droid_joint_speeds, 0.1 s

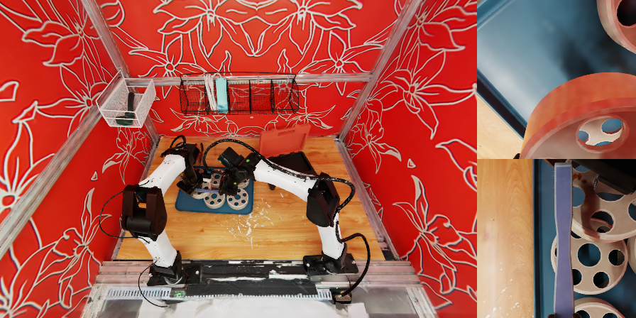R joints 51 116 105 -50 -16 -26, 278 112 150, 6 53 -85, 99 -15 -2, 12. L joints -12 101 80 -69 0 -62, 315 239 101, 1 -1 -100, 76 -64 1, 41. Camera -143 45 865, 64 -2 -77, -5 -100 -2

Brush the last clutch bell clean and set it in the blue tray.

[-0.02, 0.12, 0.14, -0.03, -0.01, -0.02, 1.00, 0.00, 0.01, 0.01, -0.01, 0.02, -0.29, 0.78]
